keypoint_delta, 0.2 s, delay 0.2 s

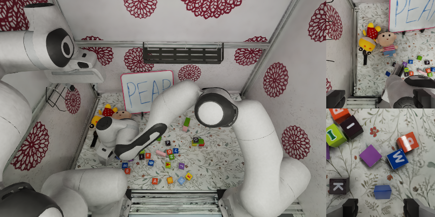R -245 814 359, -2 100 0, -44 -1 -90, 51. L -314 422 454, 0 100 0, 100 0 2, 78. Camera 888, 0 77 64, 100 0 0

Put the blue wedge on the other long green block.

R491517502502499506505500494 L500500500
